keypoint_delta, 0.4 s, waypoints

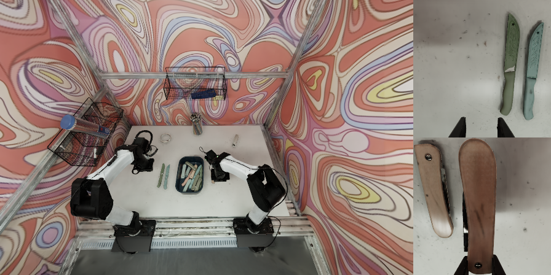R 75 835 360, 6 100 7, 100 -6 0, 21. L -349 787 404, 0 99 13, 100 0 1, 28. Camera 896, -1 77 64, 100 1 0

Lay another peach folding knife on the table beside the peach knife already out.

R504526502506498506465503507 L500500500504500500495500500
